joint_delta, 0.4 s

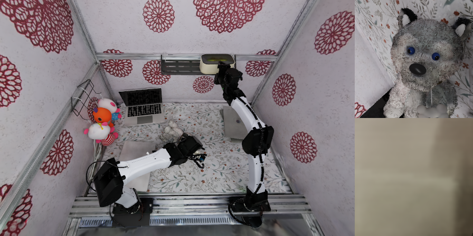R joints 13 128 131 -2 9 91, 650 -178 407, 100 8 2, 2 1 -100, 72. L joints -59 85 64 -34 -32 71, 267 34 175, 71 -15 -68, -57 44 -69, 92. Camera -138 91 892, 64 -2 -77, -2 -100 1

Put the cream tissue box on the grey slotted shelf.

R495492488496493498459 L501500490455484511501
